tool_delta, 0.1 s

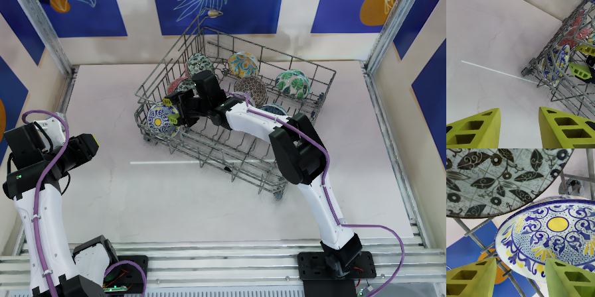R -177 798 623, -85 44 28, 23 80 -56, 38. L -354 703 438, 15 62 77, 90 -42 16, 29. Camera 938, -1 86 52, 100 1 0

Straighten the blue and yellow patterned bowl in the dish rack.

R488468457508506491499 L500500500500500500501
